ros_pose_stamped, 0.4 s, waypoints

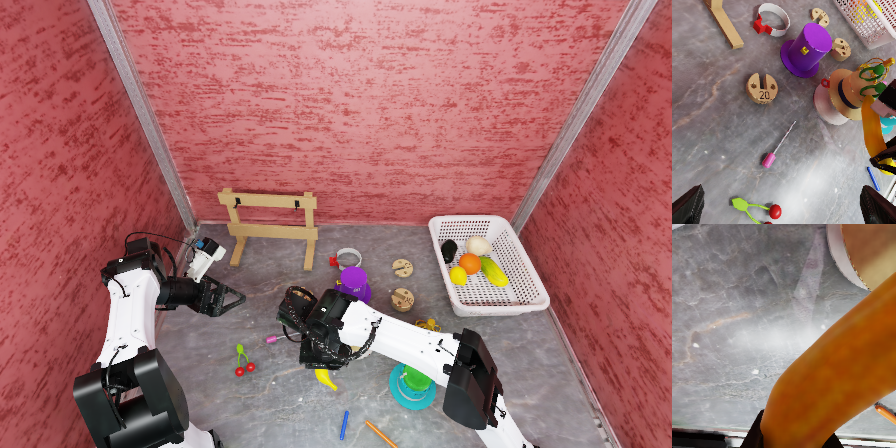R 207 95 112, 2 7 -100, -1 -100 -7, 23. L 321 311 222, 39 -66 -65, -55 -73 41, 91. Camera -97 72 888, 69 0 -72, 1 -100 2
right_pose: {position: {x: 0.2072, y: 0.0951, z: 0.1120}, orientation: {x: -0.999, y: 0.004, z: -0.012, w: 0.037}}
right_gripper: {position: 0.0228}
left_pose: {position: {x: 0.3214, y: 0.3113, z: 0.2219}, orientation: {x: 0.883, y: -0.211, z: 0.292, w: 0.302}}
left_gripper: {position: 0.0908}

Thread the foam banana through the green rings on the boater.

right_pose: {position: {x: 0.2221, y: 0.0785, z: 0.1214}, orientation: {x: -0.999, y: 0.000, z: -0.021, w: 0.046}}
right_gripper: {position: 0.0122}
left_pose: {position: {x: 0.3217, y: 0.3112, z: 0.2220}, orientation: {x: 0.882, y: -0.211, z: 0.293, w: 0.302}}
